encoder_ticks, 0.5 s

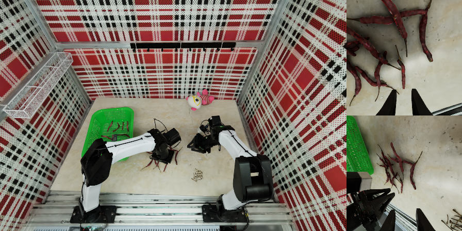R joints 6 87 58 -48 -42 21, 286 -165 121, 11 67 -73, -16 -72 -68, 26. L joints -54 116 90 -58 1 -33, 241 -27 63, 5 -10 -99, -36 -93 8, 19. Camera -127 -70 878, 64 0 -77, 0 -100 0
2114,3039,2706,1501,1576,2288,26,1437,3362,3069,1391,2062,1675,19

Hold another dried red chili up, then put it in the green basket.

2119,3041,2719,1517,1562,2289,27,1430,3370,3058,1406,2044,1661,20
